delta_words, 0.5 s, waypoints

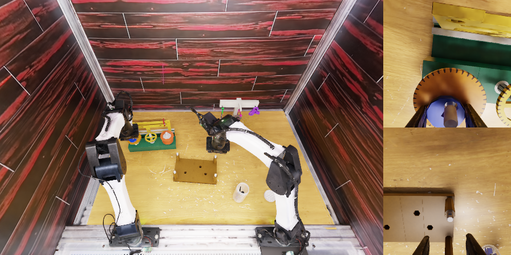R 111 744 460, 0 99 17, 100 1 -7, 40. L -321 778 564, -2 98 21, 98 -3 21, 39. Camera 885, -1 77 63, 100 1 0

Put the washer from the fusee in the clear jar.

R open 1 L right 2 up 12 tipleft 1 close 39
